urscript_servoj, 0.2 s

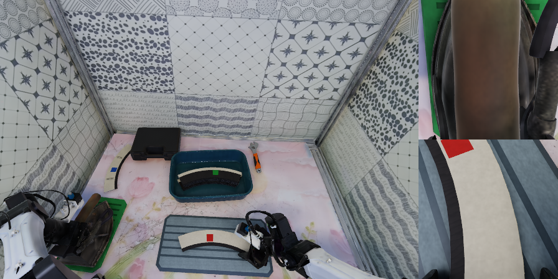R joints 27 67 17 -5 -25 -33, 189 -126 20, 25 61 -76, 92 -38 0, 78. L joints 50 71 53 -64 10 52, 166 453 109, 23 -2 -97, -5 -100 1, 74. Camera -55 14 820, 69 1 -72, 4 -100 2
servoj([0.4723, 1.1737, 0.3020, -0.0958, -0.4321, -0.5676]) # right
rq_move(41) # right
servoj([0.8736, 1.2318, 0.9253, -1.1156, 0.1809, 0.9090]) # left
rq_move(52) # left

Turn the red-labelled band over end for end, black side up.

servoj([0.4748, 1.1726, 0.2991, -0.1136, -0.4190, -0.5636]) # right
rq_move(44) # right
servoj([0.8730, 1.2307, 0.9253, -1.1155, 0.1813, 0.9090]) # left
